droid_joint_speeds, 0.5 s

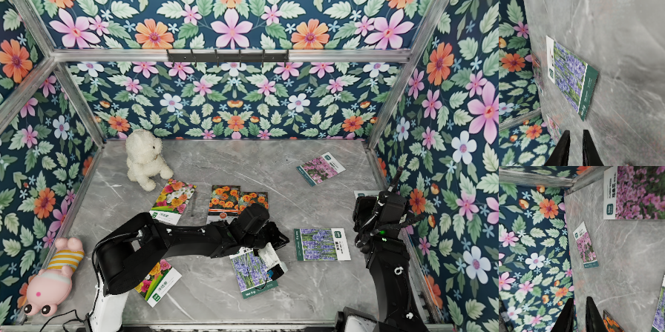R joints -18 59 34 -6 -9 84, 329 -384 174, 85 -11 -52, -52 5 -85, 14. L joints -57 117 69 9 16 104, 256 -163 63, 18 -77 -61, -12 60 -79, 15. Camera -118 -56 885, 63 0 -77, 0 -100 0

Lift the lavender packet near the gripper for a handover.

[0.02, -0.17, -0.03, -0.13, 0.09, 0.08, 0.84, 0.03, 0.07, 0.12, -0.13, 0.16, 0.18, 0.84]
